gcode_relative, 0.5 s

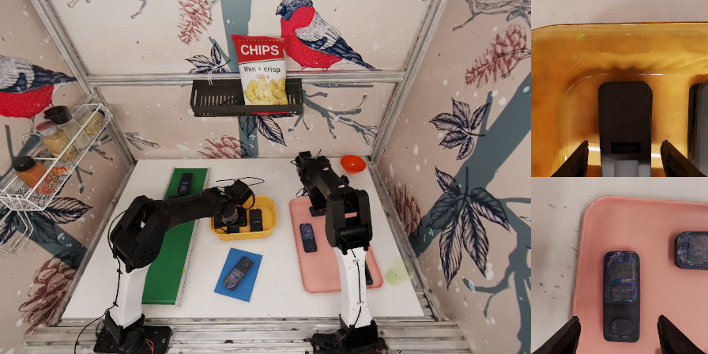R 465 -271 66, 16 -40 -90, -97 -24 -6, 66. L 386 72 30, 34 5 -94, 14 -99 0, 62. Camera -131 -86 847, 68 4 -74, 4 -100 -1

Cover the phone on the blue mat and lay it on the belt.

T1 G91 G1 X0.0 Y0.0 Z0.0 A0.0 B0.0 C0.0 S65.6
T2 G91 G1 X0.1 Y1.0 Z-0.3 A0.2 B-0.1 C0.1 S37.0
